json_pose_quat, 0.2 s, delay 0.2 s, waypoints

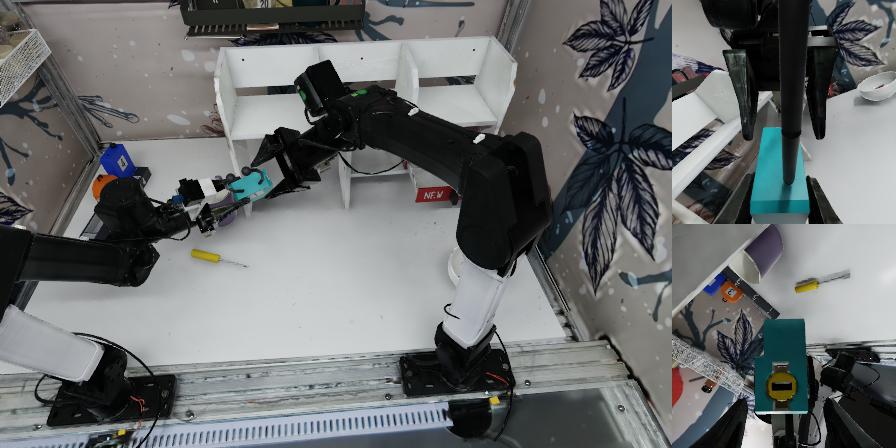R 291 23 248, 4 80 -59, -77 -35 -53, 57. L 287 73 222, 39 -92 5, -77 -36 -54, 34. Camera -227 -69 712, 65 -5 -76, -8 -100 -1
{"right": {"position": [0.291, 0.023, 0.248], "rotation": [0.416, -0.803, 0.389, 0.175], "gripper": 0.057}, "left": {"position": [0.287, 0.073, 0.222], "rotation": [0.214, 0.447, -0.525, 0.692], "gripper": 0.034}}

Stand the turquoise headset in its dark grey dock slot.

{"right": {"position": [0.282, -0.005, 0.271], "rotation": [0.421, -0.806, 0.376, 0.180], "gripper": 0.058}, "left": {"position": [0.302, 0.131, 0.207], "rotation": [0.187, 0.526, -0.464, 0.688], "gripper": 0.000}}
